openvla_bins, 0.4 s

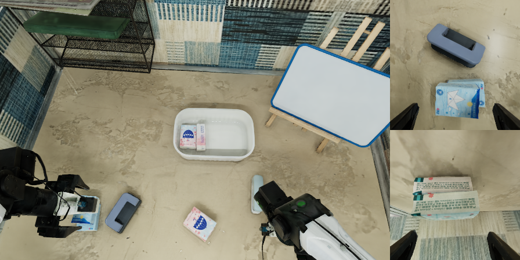R 310 253 631, 65 29 70, 2 -93 36, 91. L -295 199 643, 38 36 85, -6 93 -36, 91. Camera 762, -1 -42 -91

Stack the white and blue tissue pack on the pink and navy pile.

98 93 129 127 81 146 252 128 128 128 128 128 128 251
